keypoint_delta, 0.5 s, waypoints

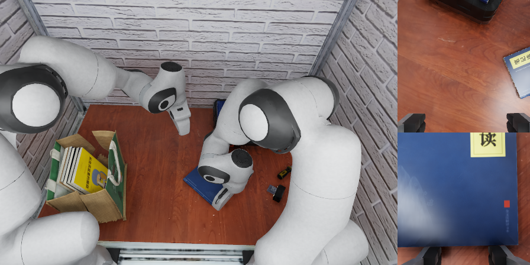R 151 875 382, -1 100 0, 68 0 73, 43. L -75 705 618, 0 100 0, 42 0 -91, 77. Camera 891, 2 78 63, 100 -3 0

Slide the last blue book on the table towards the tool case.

R478498521495501498507501499 L500500500502500496498500504
